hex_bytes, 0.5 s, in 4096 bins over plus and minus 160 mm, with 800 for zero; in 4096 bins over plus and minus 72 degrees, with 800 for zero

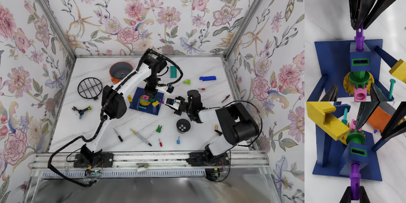R 94 834 466, -77 46 44, 27 -39 88, 12. L 13 787 504, 11 99 -8, -32 -4 -95, 45. Camera 903, 0 87 50, 100 0 0

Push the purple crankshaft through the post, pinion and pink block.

800800800800800800FFF80180C8198058027FE890
